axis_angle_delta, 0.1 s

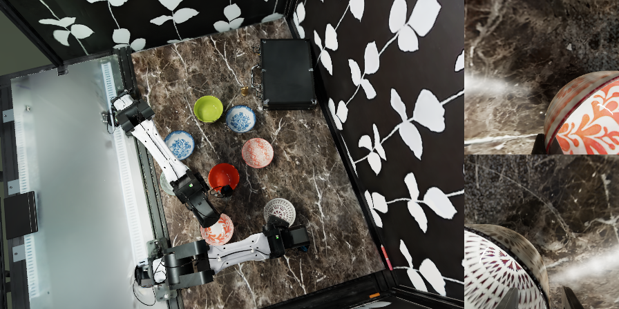R 406 -274 55, 21 25 -94, -61 -72 -33, 34. L 198 -180 53, 11 -30 -95, 33 -89 32, 4. Camera 251 -294 1132, 8 27 -96, 96 -27 0

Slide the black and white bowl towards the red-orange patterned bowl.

right position: -0.3 0.2 -0.4; rotation: -0.43 0.85 0.31 0.7; gripper: 2.9
left position: 0.0 0.3 -0.1; rotation: 0.95 0.31 -0.10 0.7; gripper: 0.0
